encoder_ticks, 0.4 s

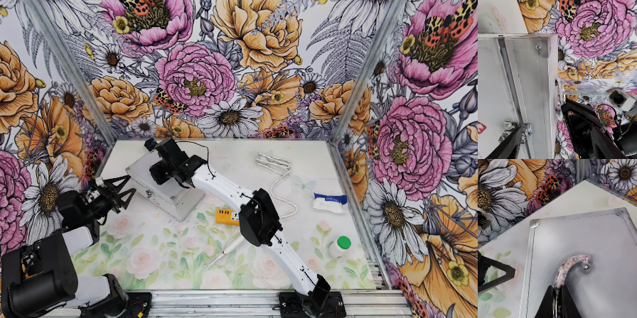R joints 51 141 136 -31 -10 7, 395 233 191, 37 73 -58, 80 -57 -20, 11. L joints 27 78 23 44 61 -80, 342 313 180, 82 -56 -10, 8 -5 100, 69. Camera -130 -69 868, 65 -1 -76, 0 -100 1
2624,3649,3596,1693,1934,2130,11,2352,2941,2307,2550,2739,1139,69

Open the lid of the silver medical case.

2626,3635,3589,1715,1933,2126,0,2352,2941,2307,2550,2739,1139,70
